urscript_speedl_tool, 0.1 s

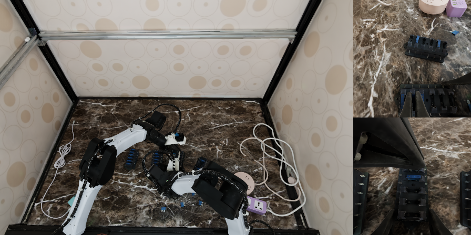R -11 904 412, 17 64 75, 98 -4 -19, 46. L 2 871 478, 75 63 -19, -23 -2 -97, 4. Camera 929, -1 79 62, 100 1 0

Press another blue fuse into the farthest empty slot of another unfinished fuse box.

speedl(in_tool([0.000, 0.000, 0.000, 0.00, 0.00, 0.00]), a=5) # right
rq_move(147) # right
speedl(in_tool([-0.004, 0.001, 0.005, 0.00, 0.00, 0.00]), a=5) # left
rq_move(255) # left
